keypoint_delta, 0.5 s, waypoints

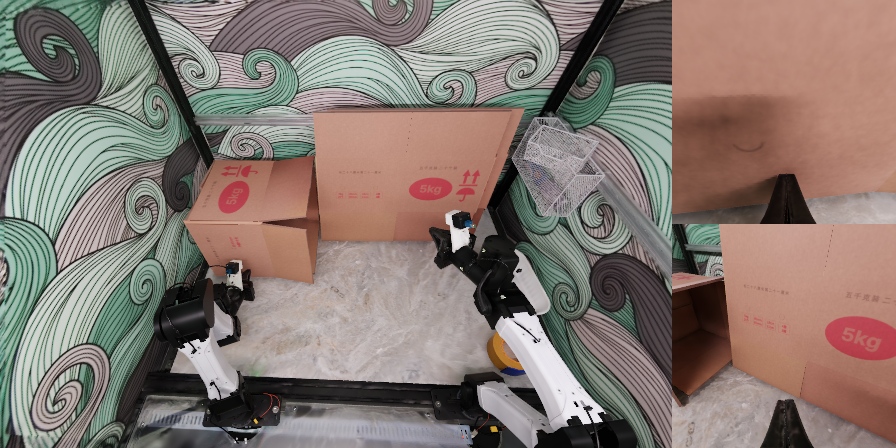R 243 601 466, -45 17 88, 89 -1 45, 0. L -321 860 497, 14 26 96, 99 -1 -15, 0. Camera 911, -2 77 64, 100 2 0

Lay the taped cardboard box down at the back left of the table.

R500500500502502500502502500 L496499533483500502483499500
